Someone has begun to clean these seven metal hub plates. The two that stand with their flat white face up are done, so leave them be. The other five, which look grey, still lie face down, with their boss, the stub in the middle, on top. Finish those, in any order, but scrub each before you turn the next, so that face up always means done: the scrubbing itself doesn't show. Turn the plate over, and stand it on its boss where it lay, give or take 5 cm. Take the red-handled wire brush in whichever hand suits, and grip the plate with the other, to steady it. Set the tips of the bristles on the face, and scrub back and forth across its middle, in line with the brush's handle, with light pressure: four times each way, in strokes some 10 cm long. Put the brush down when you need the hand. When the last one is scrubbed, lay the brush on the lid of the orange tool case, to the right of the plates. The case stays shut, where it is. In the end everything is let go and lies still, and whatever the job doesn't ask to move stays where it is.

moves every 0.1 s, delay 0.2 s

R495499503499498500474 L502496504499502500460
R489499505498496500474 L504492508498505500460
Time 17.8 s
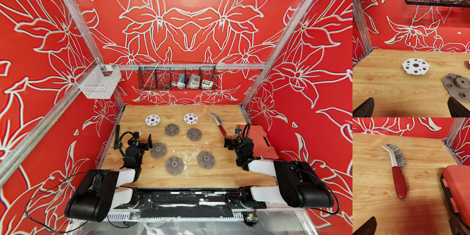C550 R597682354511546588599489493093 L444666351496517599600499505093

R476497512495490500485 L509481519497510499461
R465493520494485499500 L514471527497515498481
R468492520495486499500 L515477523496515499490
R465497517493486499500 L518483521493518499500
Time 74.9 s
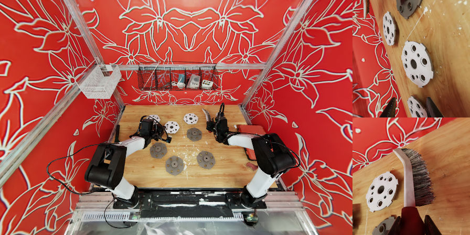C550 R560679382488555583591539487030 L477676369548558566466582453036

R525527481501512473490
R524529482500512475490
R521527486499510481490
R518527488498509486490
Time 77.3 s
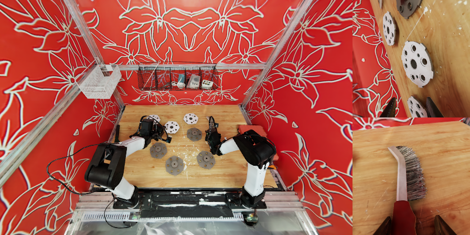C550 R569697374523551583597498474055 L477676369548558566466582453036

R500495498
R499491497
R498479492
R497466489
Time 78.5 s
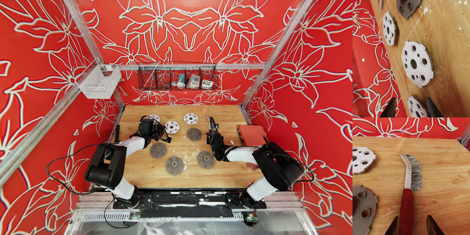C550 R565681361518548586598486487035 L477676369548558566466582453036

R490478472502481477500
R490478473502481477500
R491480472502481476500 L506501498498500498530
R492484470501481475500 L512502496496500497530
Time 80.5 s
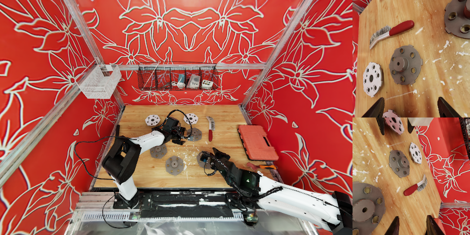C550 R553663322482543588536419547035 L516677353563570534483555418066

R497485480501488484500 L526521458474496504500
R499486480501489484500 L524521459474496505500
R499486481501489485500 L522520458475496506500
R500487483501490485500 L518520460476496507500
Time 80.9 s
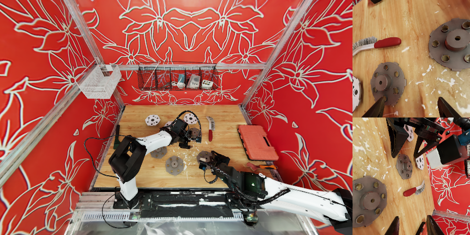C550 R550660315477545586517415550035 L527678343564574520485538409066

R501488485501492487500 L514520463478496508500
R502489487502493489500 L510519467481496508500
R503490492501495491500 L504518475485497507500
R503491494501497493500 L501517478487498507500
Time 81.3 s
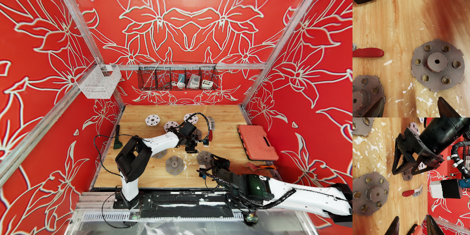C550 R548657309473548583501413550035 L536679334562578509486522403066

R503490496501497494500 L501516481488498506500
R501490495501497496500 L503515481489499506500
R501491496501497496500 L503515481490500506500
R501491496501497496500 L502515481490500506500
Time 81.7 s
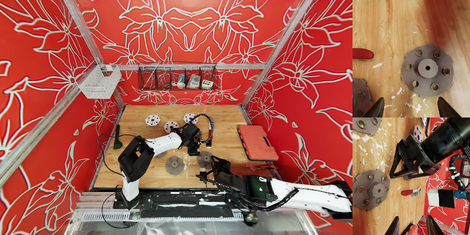C550 R548656307472549583494413550035 L538680330561579504489513401066

R501491496501498497500 L501516482491500506500
R500490496501498497500 L500516483491500506500
R500491497501498497500 L500515484492500506500
R501491499 L499515487493500505500
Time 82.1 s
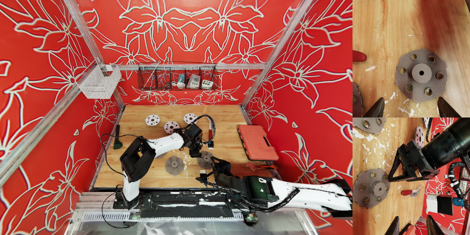C550 R548655306471550582489413549035 L540680327560580500489508401066

R502492500 L497514489494500505500
R502492500 L496514491495501505500
R501491500 L496514491495501505500
R501491500 L496514491495501505500
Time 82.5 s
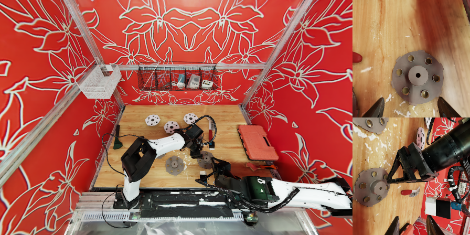C550 R548655305472550582487414549035 L541680325559580499490506401066

R501493500 L496514491495501505500
R501496500 L496513492496501504500
L497508494498501503500
L499503497
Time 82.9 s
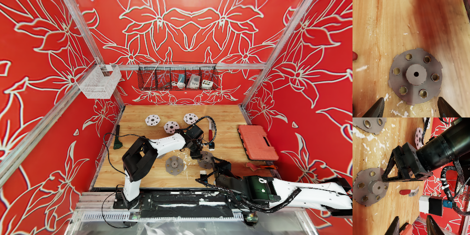C550 R548653305472550582487413548035 L540683324557582497490503401066

hold
hold
hold
hold
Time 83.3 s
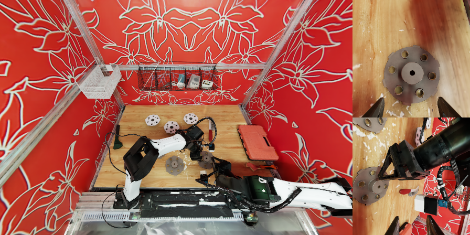C550 R548653305472550582486414548035 L540684323556583495489501401066

L503504500
L506507499
L513514497
L518516498501501499500
L519515501
L518511504502499498500
L515506507503499497500
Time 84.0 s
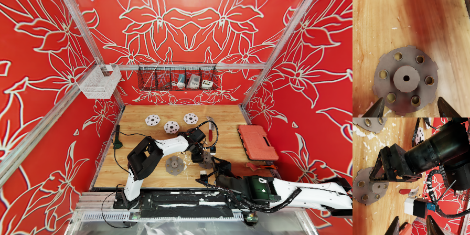C550 R548653305472550582486414548035 L542689320554584492487498401066

L514504507503498497500
L512503507503498497500
L511504506503498498500
L509502506503499498500
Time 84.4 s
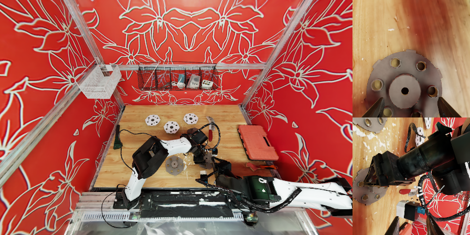C550 R548653305472550582486414548035 L546693319554584491487498401066

L509502507503499498500
L509503507503499498500
L509503507503498498500
L507502506503498498500
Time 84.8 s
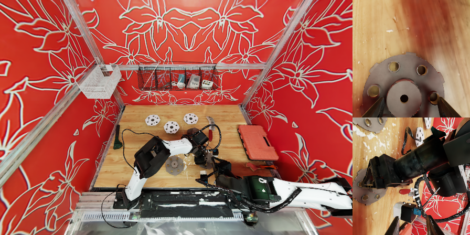C550 R548653305472550582486414548035 L547695319554583491486498401066

L506499506503498499500
L505498507503499499500
L504499507503499499500
L503499506503499499500
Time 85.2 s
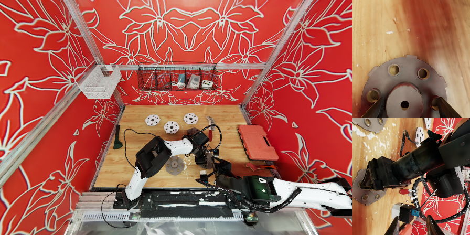C550 R548653305472550582486414548035 L549696319555583491487498401066

L501500505503499500500
L501500504
L500500502
hold
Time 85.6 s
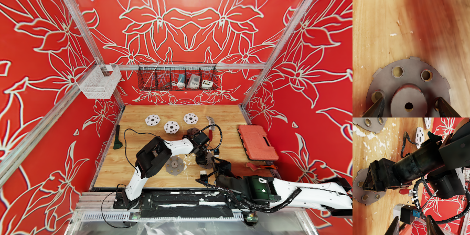C550 R548653305472550582486414548035 L549695320555583493487500401066

hold
hold
hold
L500500499500500500460
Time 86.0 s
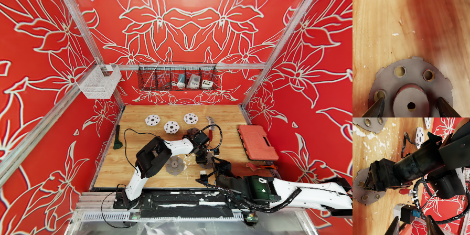C550 R548653305472550582486414548035 L549695321555583494488501401066

L500500499500500500460
L500500500500500500460
L500500499499500500460
L500500499499500500460
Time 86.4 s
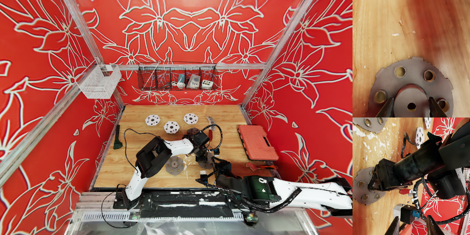C550 R548653305472550582486414548035 L549695321555583495488502401042

L500500499499500500460
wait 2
L500495499
L500491499
L499478500
L499465500498500499490
L497455502494500498490
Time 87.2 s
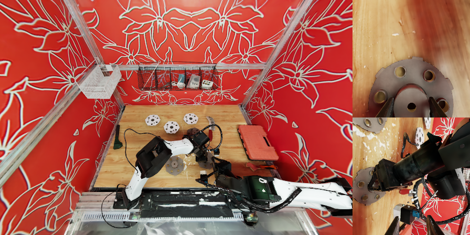C550 R548653305472550582486413548035 L549695321555583494488501401042

L496446505491499496490
L493441506485499493490
L488441507479498491490
L485441505476497490490
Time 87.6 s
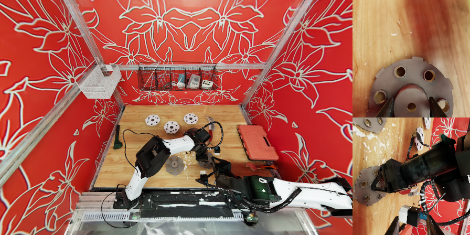C550 R548653305472550582486413548035 L548690321552585489488494401042

L484441501473498490490
L485443496473498489490
L486446493473499489490
L488459490477499491490
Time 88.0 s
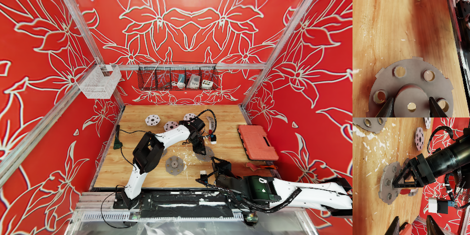C550 R548653305472550582486413548035 L544676327558578477494476403042

L491467489481500493490
L496477489486501494490
L499481490490501494490
L501484492493501495490
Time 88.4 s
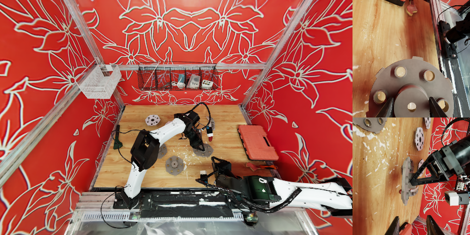C550 R548653305472550582486413548035 L540667327563570466495460408042

L501485494494501495490
L501486495495501495490
L501486496495501495490
L501487497496501495490
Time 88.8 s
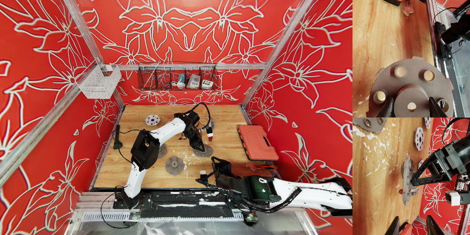C550 R548653305472550582486413548035 L540666326563568463495457410042

L501490498497500496490
L500494499499500497490
L500496499
L500498499
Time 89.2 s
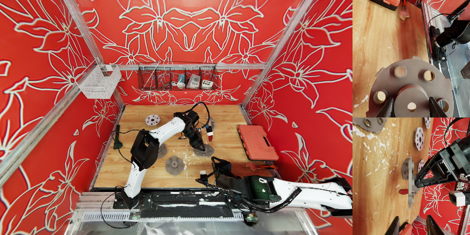C550 R548653305472550582486413548035 L540664325565565461493453412042

hold
hold
R498504505500501501500
R497507509
R495511513 L499498500
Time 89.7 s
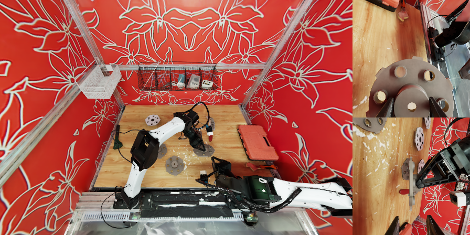C550 R548653305472550582486413548035 L540663325566564460492453412042

R495517514500500499500 L500497500
R494518511 L500496500
R493516509 L500496500
R493514507498498499500 L499496500
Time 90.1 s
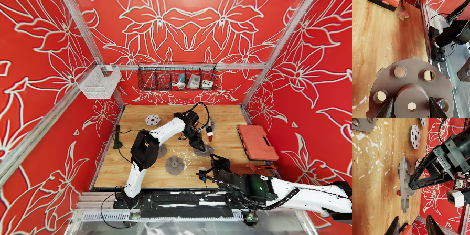C550 R547653309473547584491412547035 L540664325566564460493453412042

R494514505498498499500 L499497500
R495515504498498499500
R496516505498498499500
R497516506497498498500
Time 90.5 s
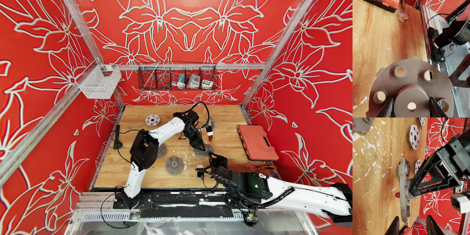C550 R545655312473547584491412546035 L540663325566564461492453412042

R498514504497498498500
R498512501498497498500
R498512499498497498500
R500513499498498498500
